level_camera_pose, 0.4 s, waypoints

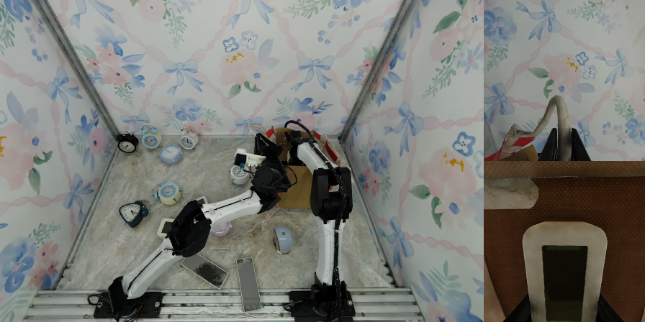R 219 840 584, 1 99 12, 100 0 -6, 54. L 63 563 555, -34 -15 93, 26 -96 -6, 12. Camera 877, 1 78 63, 100 -1 0
R555710396501599512600500494054 L516641389466485593526404494012

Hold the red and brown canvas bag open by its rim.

R555711396501599511600500495064 L516642389467485593526404493000
